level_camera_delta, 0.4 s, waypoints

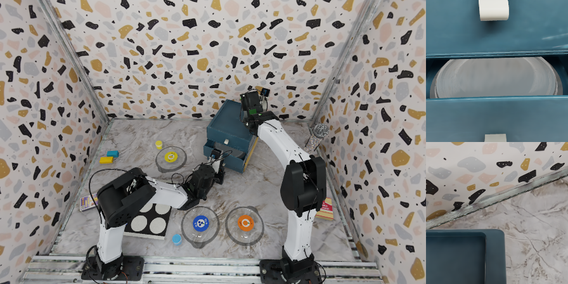R 200 630 670, 35 57 74, 90 0 -43, 14. L 32 746 519, 42 23 88, 90 0 -44, 14. Camera 866, 0 77 64, 100 0 0

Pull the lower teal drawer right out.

R501502502499501499486 L464500432501499500486
